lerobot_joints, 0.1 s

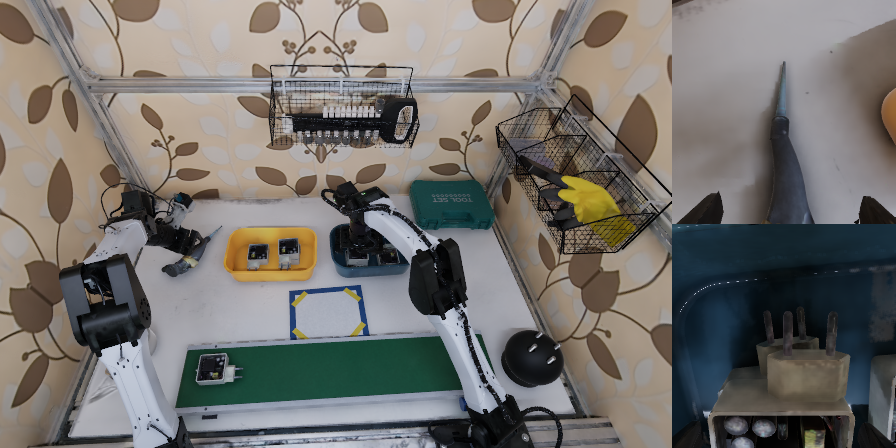R joints 25 147 136 -72 6 30, 484 -100 51, 16 -3 -99, -10 -99 1, 83. L joints 15 128 103 -36 25 36, 539 371 90, 53 -30 -79, -48 -88 1, 75. Camera -107 30 867, 65 -7 -76, -9 -100 2
{"right_j1.pos": 24.9, "right_j2.pos": 146.8, "right_j3.pos": 136.4, "right_j4.pos": -72.2, "right_j5.pos": 5.7, "right_j6.pos": 30.3, "right_grip.pos": 88, "left_j1.pos": 14.8, "left_j2.pos": 127.5, "left_j3.pos": 102.5, "left_j4.pos": -36.4, "left_j5.pos": 25.0, "left_j6.pos": 35.9, "left_grip.pos": 79}

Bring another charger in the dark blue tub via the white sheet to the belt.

{"right_j1.pos": 24.9, "right_j2.pos": 146.9, "right_j3.pos": 136.4, "right_j4.pos": -72.2, "right_j5.pos": 5.7, "right_j6.pos": 30.3, "right_grip.pos": 69, "left_j1.pos": 14.8, "left_j2.pos": 127.5, "left_j3.pos": 102.5, "left_j4.pos": -36.4, "left_j5.pos": 25.0, "left_j6.pos": 35.9, "left_grip.pos": 79}
